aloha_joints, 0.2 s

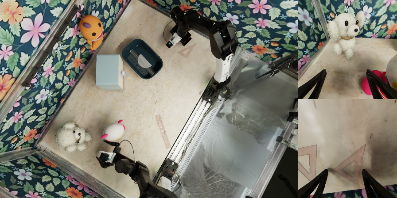R joints -24 118 81 -52 0 -99, 346 -458 18, 0 0 -100, 97 -26 0, 79. L joints 3 93 18 59 -4 0, 385 342 101, 95 13 -29, 12 -99 -3, 92. Camera 255 56 1088, 5 -9 -99, -86 -51 0
[0.054, 1.625, 0.310, 1.024, -0.064, 0.002, 1.00, -0.410, 2.067, 1.415, -0.910, -0.009, -1.726, 0.85]

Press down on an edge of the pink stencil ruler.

[0.098, 1.591, 0.289, 0.996, 0.033, 0.044, 0.95, -0.410, 2.045, 1.436, -0.948, -0.007, -1.730, 0.85]
